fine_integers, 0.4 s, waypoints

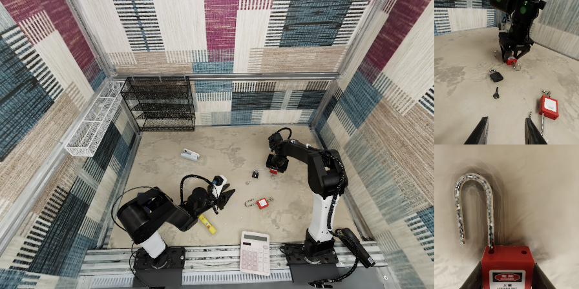R 405 -249 17, 13 -7 -99, -44 -90 1, 45. L 249 9 118, 55 -81 -20, -79 -59 17, 36. Camera -118 64 884, 63 0 -77, -3 -100 -2
40506,-24913,1733,30122,-6914,2285,4465,24851,929,11762,18588,-7857,13836,3579

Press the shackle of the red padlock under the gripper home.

40007,-24900,3233,30327,-6082,1818,2462,24871,910,11697,18666,-7833,13724,3648
